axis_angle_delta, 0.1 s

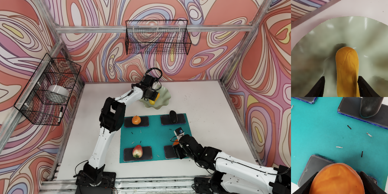R 189 -129 61, 55 31 -77, 49 -87 1, 67. L 542 28 67, 52 -28 -81, -48 -88 -1, 54. Camera -130 32 888, 62 4 -78, 6 -100 -1

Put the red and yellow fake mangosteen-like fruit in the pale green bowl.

right position: 6.0 2.3 3.1; rotation: -0.06 0.19 0.98 2.5; gripper: 4.8
left position: -1.1 0.3 1.7; rotation: -0.13 0.89 0.45 1.3; gripper: 5.5
